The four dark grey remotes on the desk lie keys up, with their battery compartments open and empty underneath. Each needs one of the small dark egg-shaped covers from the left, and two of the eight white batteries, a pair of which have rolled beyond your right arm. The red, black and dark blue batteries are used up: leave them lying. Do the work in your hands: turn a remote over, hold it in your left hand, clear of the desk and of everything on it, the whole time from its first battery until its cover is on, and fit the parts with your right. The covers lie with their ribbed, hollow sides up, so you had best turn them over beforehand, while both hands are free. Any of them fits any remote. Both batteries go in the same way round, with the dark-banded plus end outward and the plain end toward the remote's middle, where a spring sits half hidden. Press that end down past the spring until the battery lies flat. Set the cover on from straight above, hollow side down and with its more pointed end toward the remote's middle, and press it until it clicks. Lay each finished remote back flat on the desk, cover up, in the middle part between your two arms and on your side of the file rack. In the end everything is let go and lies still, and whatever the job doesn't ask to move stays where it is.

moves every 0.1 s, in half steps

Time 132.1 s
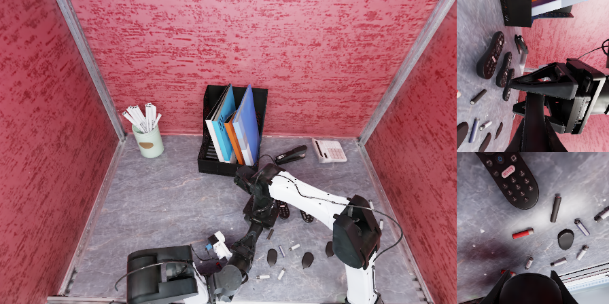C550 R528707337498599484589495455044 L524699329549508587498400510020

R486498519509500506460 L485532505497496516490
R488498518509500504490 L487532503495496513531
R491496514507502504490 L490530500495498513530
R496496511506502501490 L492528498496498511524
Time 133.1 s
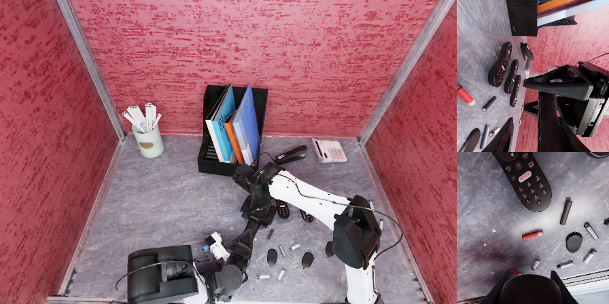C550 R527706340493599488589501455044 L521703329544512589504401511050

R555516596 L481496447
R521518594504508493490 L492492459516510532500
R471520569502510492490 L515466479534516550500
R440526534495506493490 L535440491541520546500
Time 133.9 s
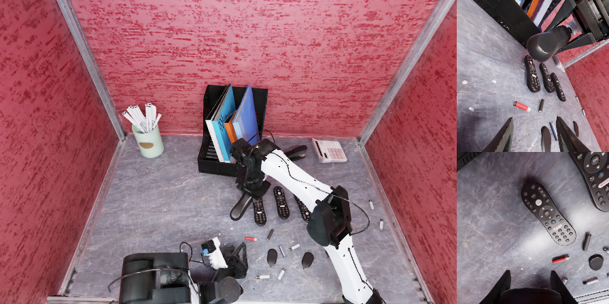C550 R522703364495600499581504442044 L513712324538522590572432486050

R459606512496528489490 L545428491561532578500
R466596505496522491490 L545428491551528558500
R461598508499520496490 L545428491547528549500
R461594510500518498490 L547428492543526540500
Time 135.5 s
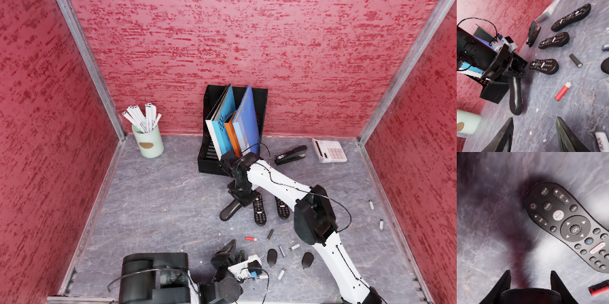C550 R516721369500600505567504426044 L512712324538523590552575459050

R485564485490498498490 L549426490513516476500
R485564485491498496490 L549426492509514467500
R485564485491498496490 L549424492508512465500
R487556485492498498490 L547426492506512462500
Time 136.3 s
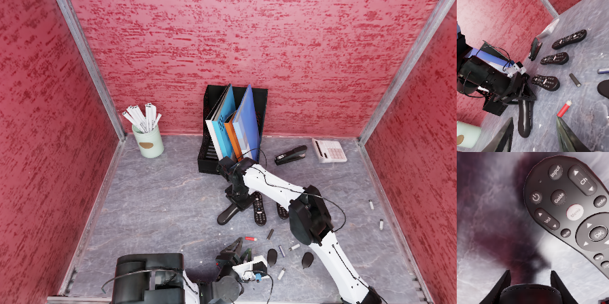C550 R514728367499600502568502427044 L518704323545515588555573459050

R503510495 L506484501501500488500
R505508497 L502492500499500494500
R507508497
R505506497
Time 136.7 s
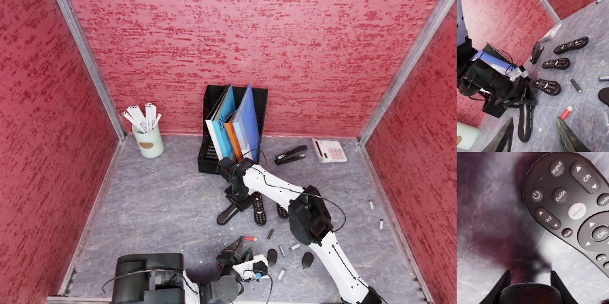C550 R514728367499600502568502426044 L519703323546513588558571459050

R505506497
R505506497
R505504497
R505502497
R505502497
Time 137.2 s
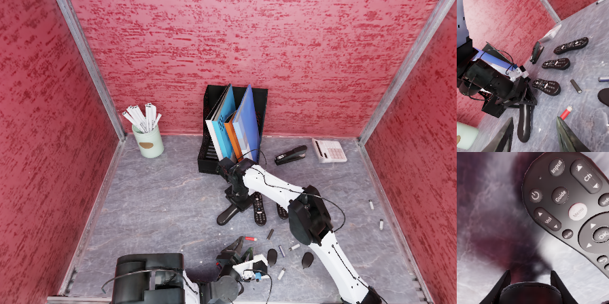C550 R514729367500600502568501426044 L519703323546513588558570459050

R505502497
R505500497
R505500497
R504500499
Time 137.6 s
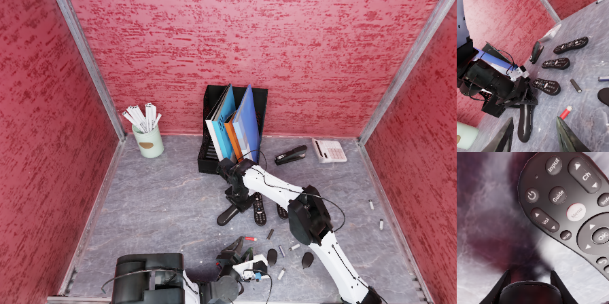C550 R514729367500600501567501426044 L519703323546513588558570459050

hold
R502496500
R502496500
R502496500
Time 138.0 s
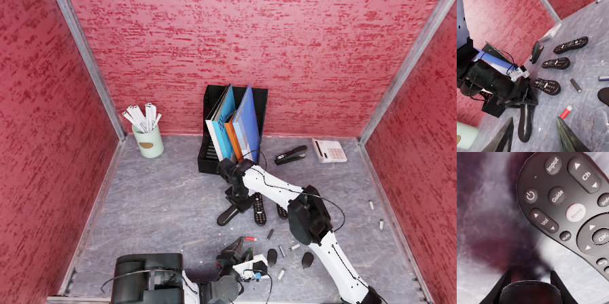C550 R514730367500600501567500426044 L519703323546514588558570459050

R502494500500498498517 L500500500522504540500
R500492500500498500517 L500500500543510579500
R500482502502500500515 L500500500560514611500
R492474509 L500500500569518629500
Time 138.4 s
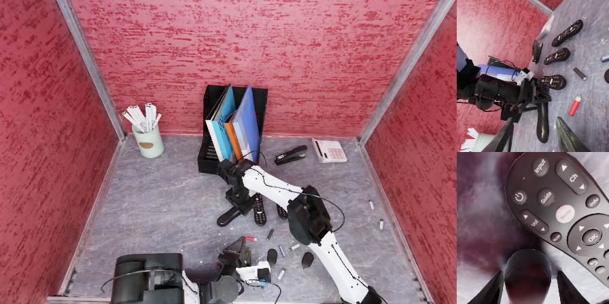C550 R515730366503600499568498427059 L518703323546513588528591471050

R492448509 L518500504553526595500
R492422509503500505500 L533500509534536560500
R503426503511480506500 L545498508520544531500
R520442492517460508500 L550494507512550513500
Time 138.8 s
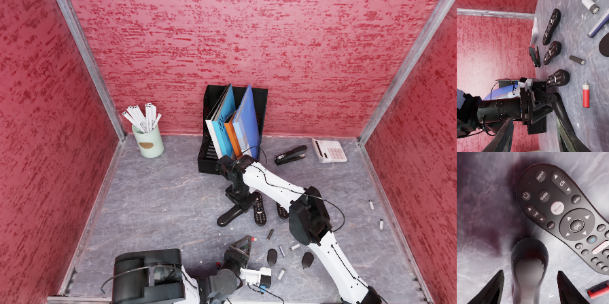C550 R517725365504600499571496430059 L521703325554515583494599486050

R539462480522442505500 L550488494509550504500
R534454487527434508500 L548490488508548502500
R518454502534428513500 L538492484508540500500
R512454509536426514500 L530494486506532499500
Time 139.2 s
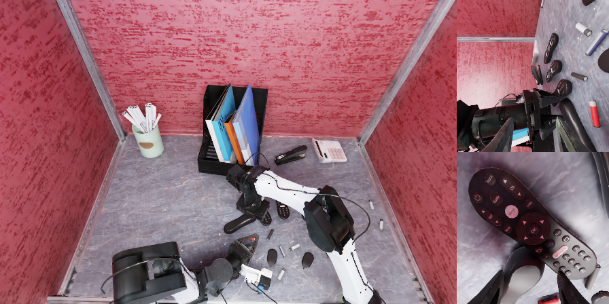C550 R528725356508600503589494454059 L527702325569514571491599489050

R512452511538426512500 L519496490506522499500
R512450513539426510500 L512498492504514499500
R503448517537434510504 L507498495504508499500
R497446522534442511504 L505502497
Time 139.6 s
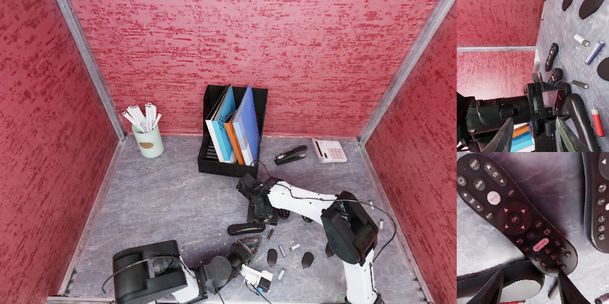C550 R535725352508599512598495483060 L528701324573513567491599490050

R486448528532454513500
R484450527528464514500
R480452528526474514500
R478454526521482515500 L498496502
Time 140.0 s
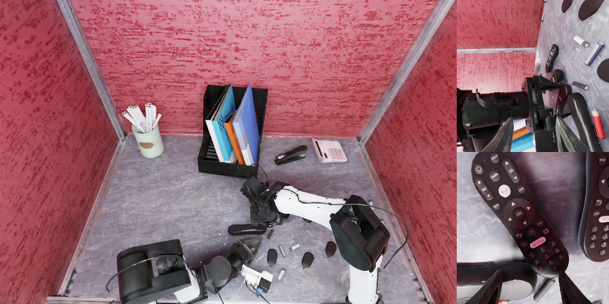C550 R537724351506598519600494502062 L529702324574513566491599492050

R476456526519488516500
R477456524517494516500
R477456524517496516500 L498504500
R477456524515498517500 L498504500
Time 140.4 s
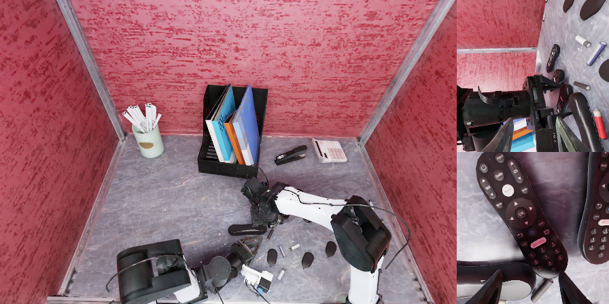C550 R538724351506598520600493507062 L529701324574512566491599492050

R477456524515498517500 L498504500
R477456524515500517500 L498504500
R477460522513500515500 L498504500
R482474517510500512500
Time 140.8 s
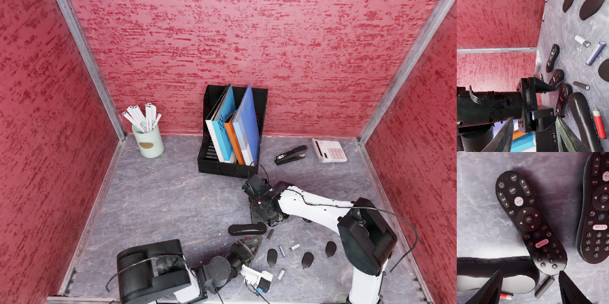C550 R536719353501597525600497507062 L529701324574512566491599492050

R488488510505500507500
R493498505
R496500501
hold
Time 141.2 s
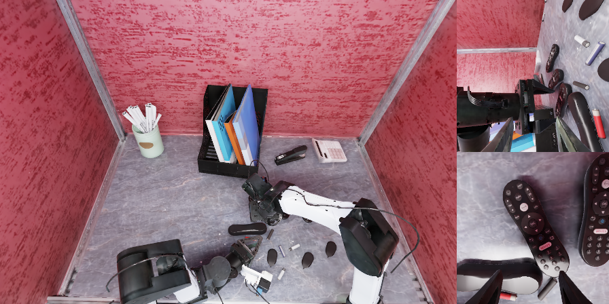C550 R535718354499596527600499507062 L529702324574512566491599492050

hold
hold
hold
R510498502498482500500
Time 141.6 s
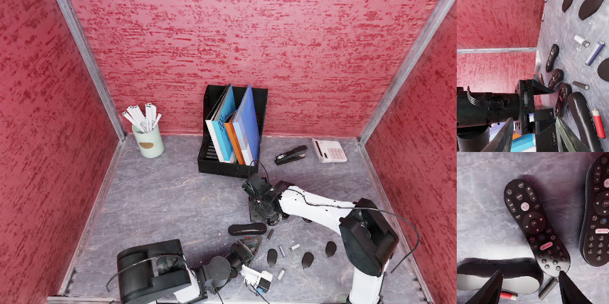C550 R534719354498596527600500509062 L529702324574512566491599492050

R519498506498462500500
R529496508498446500500
R537498510500438498500
R527498508502440498500
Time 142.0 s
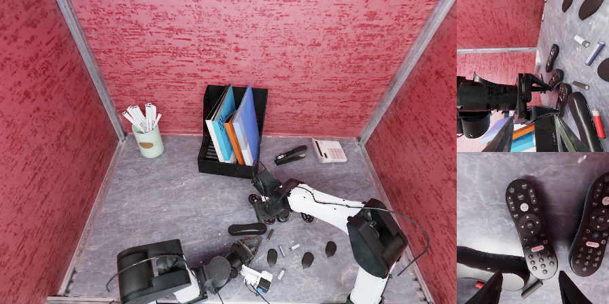C550 R539718356492597525595500530062 L529702324574512566491599492050

R520500504502444498500
R512502503502454500500
R510502502502464500500
R506502499500474500500
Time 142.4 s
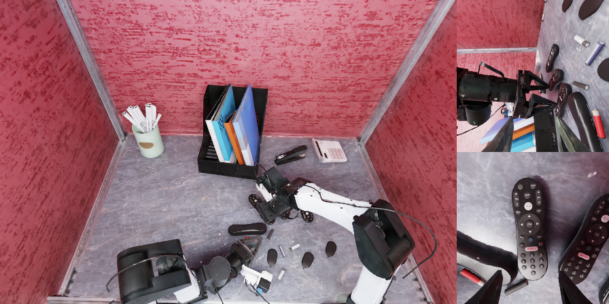C550 R541717357487596523587499549062 L529702324574512566491599492050

R504502499500482500500
R502502498500488500500
R504502499500494502500
R504502499
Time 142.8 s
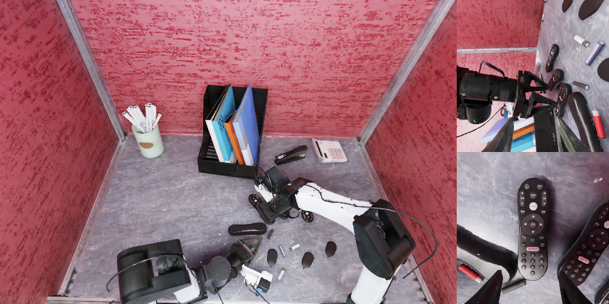C550 R541717357486596523584499555062 L529702324574512566491599492050

R504502499
R504502499
hold
hold
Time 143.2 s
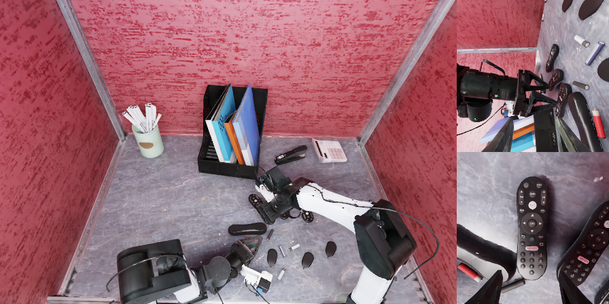C550 R542718357485596522583500555062 L529702324574512566491599492050

hold
hold
R500518500
R500536500
R502550500
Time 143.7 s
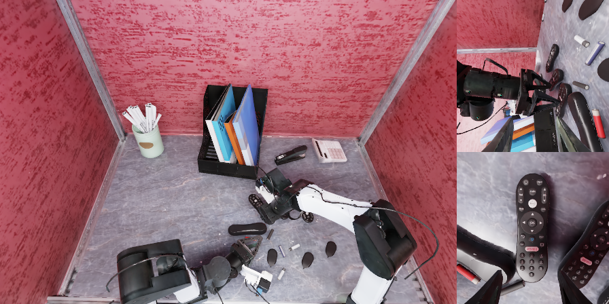C550 R542719356485596523583500555062 L529702324574512566491599492050

R499558504
R497554505
R497552505
R497540503
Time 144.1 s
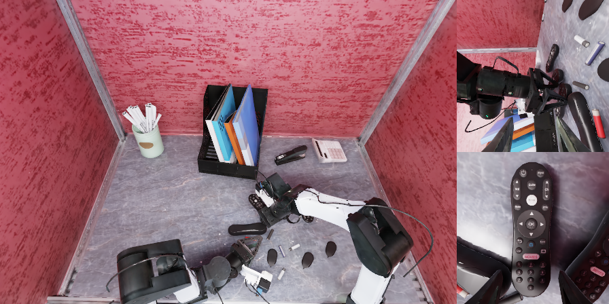C550 R542725357484596524583500555062 L529702324574512566491599492050

R497528503
R500526500497500497492
R501524496495500495492
R503526497495500495495
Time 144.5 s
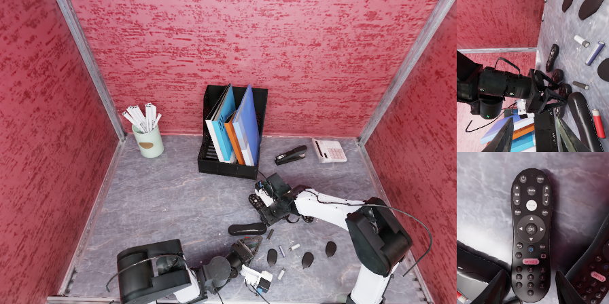C550 R541725357483595525583500555055 L529702324574512566491599492050

R503526495495500495500
R503520497495500495500
R500510498
R500504498498500498460
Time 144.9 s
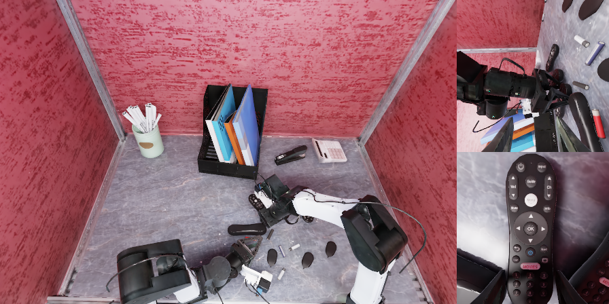C550 R542728357485596522583500555050 L529702324574512566491599492050

R500500500500500500460
R500498500500500500460
R500498500500500500460
R498498500500500500460
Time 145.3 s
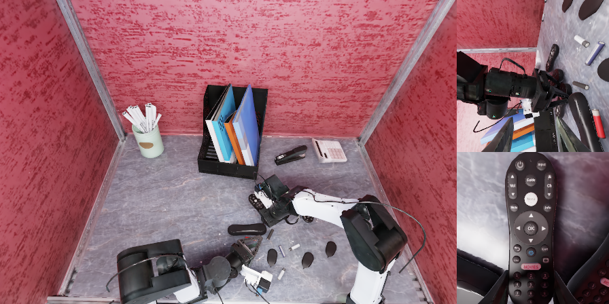C550 R542728357485596522583500555045 L529702324574512566491599492050

R498486500
R500474500
R500438500
R500404500
R500398502502478500490
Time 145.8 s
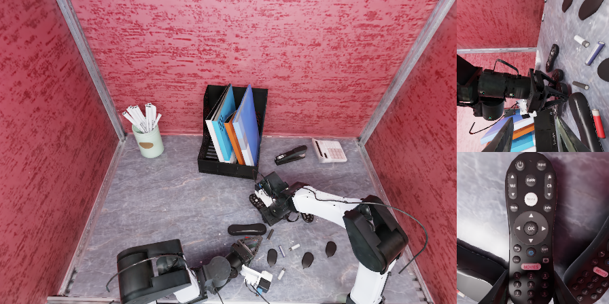C550 R542723356487597520583500556045 L529702324574512566491599492050

R502406500500456500490
R508428493497438497490
R514446484493430494490
R514450481493424496490
